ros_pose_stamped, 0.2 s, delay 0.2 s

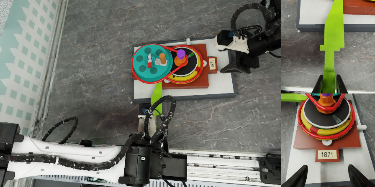R 320 -113 80, -1 71 -70, 100 2 0, 71. L 89 100 67, 56 1 -83, 4 -100 1, 18. Camera -1 3 712, 31 21 -93, 7 -98 -20
right_pose: {position: {x: 0.3204, y: -0.1133, z: 0.0795}, orientation: {x: -0.646, y: -0.659, z: -0.270, w: 0.274}}
right_gripper: {position: 0.0708}
left_pose: {position: {x: 0.0888, y: 0.0998, z: 0.0670}, orientation: {x: 0.956, y: 0.020, z: 0.292, w: 0.001}}
left_gripper: {position: 0.0177}

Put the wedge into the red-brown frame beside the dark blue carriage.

right_pose: {position: {x: 0.3204, y: -0.1131, z: 0.0793}, orientation: {x: -0.646, y: -0.659, z: -0.270, w: 0.274}}
right_gripper: {position: 0.0715}
left_pose: {position: {x: 0.0950, y: 0.1050, z: 0.0573}, orientation: {x: 0.946, y: 0.009, z: 0.323, w: -0.013}}
left_gripper: {position: 0.0000}
